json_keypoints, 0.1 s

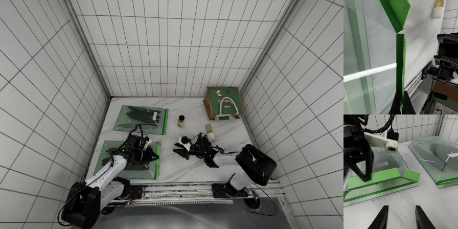R 223 9 104, 28 92 -28, 95 -31 -7, 37. L 170 122 88, 11 -78 -61, 1 -61 79, 2. Camera -137 67 909, 61 -4 -79, -2 -100 3
{"right": {"points": [189.5, -101.5, 137.3, 196.1, 17.5, 106.0, 249.8, 0.1, 102.1]}, "left": {"points": [156.4, 215.6, 161.4, 169.8, 114.9, 96.6, 169.6, 128.2, 79.5]}}

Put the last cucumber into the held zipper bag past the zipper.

{"right": {"points": [197.5, -143.4, 139.2, 209.3, -33.9, 79.3, 269.2, -72.2, 65.1]}, "left": {"points": [155.2, 194.1, 169.8, 175.4, 128.0, 71.2, 174.4, 145.4, 61.4]}}
